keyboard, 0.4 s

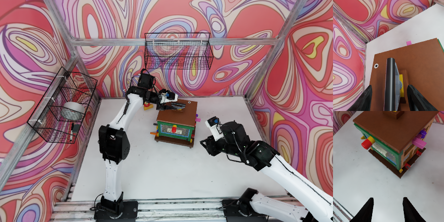R 176 651 355, -47 68 56, 85 16 51, 43. L 40 631 565, 89 45 10, -13 45 -88, 49. Camera 905, 0 77 63, 100 1 0

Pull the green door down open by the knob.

R> a44 f3 w14 k7 e12 l4 x1 L> a41 r19 s23 k7 q13 j4
